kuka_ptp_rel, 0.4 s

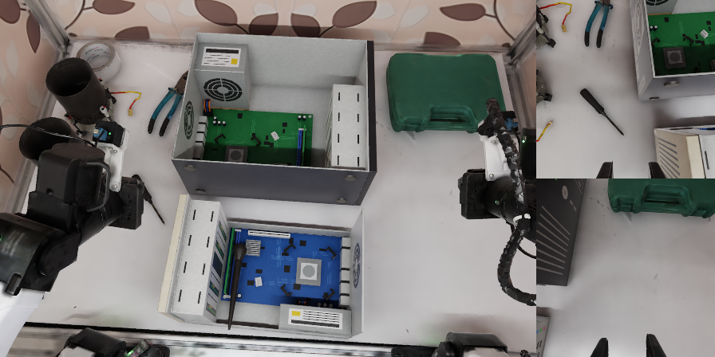R joints -2 60 66 -61 -2 -3, 267 -307 229, 57 3 -82, 4 -100 -1, 24. L joints -19 57 63 -58 -5 -7, 261 236 235, 61 -11 -78, -16 -99 2, 22. Camera -3 1 857, 41 2 -91, 0 -100 -2

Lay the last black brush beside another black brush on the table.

R: GRIP(24.4)
L: PTP_REL {A1 -29.06, A2 12.23, A3 8.50, A4 -9.27, A5 -12.33, A6 -26.45}
L: GRIP(21.0)
